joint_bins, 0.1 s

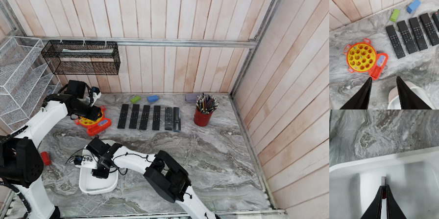R joints 61 131 100 -31 -17 -25, 225 196 39, -3 54 -84, 100 2 -2, 9. L joints -6 109 95 -48 7 12, 471 233 157, 46 -17 -87, -35 -94 0, 53. Camera -86 -97 879, 64 -1 -77, 2 -100 3

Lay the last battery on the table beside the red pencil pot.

128 126 131 124 129 130 0 128 128 128 128 128 128 146
